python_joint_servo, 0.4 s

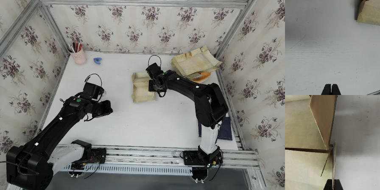R joints 34 115 84 -39 10 34, 388 -62 67, 40 6 -91, 0 -100 -7, 2. L joints -16 62 42 -47 19 -29, 211 183 110, 28 -40 -87, 9 -89 44, 0. Camera -118 15 832, 51 0 -86, 2 -100 1
right.servo_j([0.598, 2.013, 1.474, -0.681, 0.178, 0.596])
right.gripper.move(0.002)
left.servo_j([-0.286, 1.077, 0.733, -0.819, 0.332, -0.505])
left.gripper.move(0.000)

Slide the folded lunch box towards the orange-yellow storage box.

right.servo_j([0.484, 2.422, 2.127, -0.937, 0.154, 0.471])
right.gripper.move(0.000)
